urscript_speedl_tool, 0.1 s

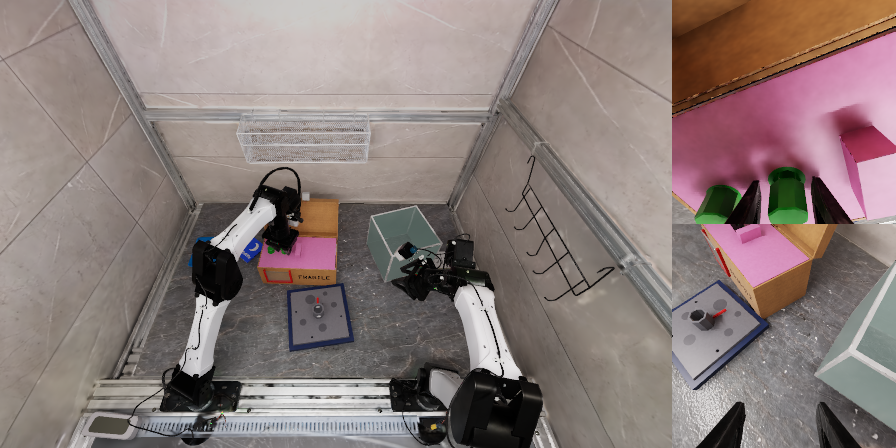R 192 705 401, -61 65 46, 61 1 79, 50. L -170 781 544, -1 100 -2, 93 0 -36, 34. Camera 905, 1 76 65, 100 -1 0

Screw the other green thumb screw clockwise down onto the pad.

speedl(in_tool([0.000, 0.000, 0.000, 0.00, 0.00, 0.00]), a=5) # right
rq_move(122) # right
speedl(in_tool([0.000, 0.000, 0.000, 0.02, 0.03, 0.01]), a=5) # left
rq_move(161) # left
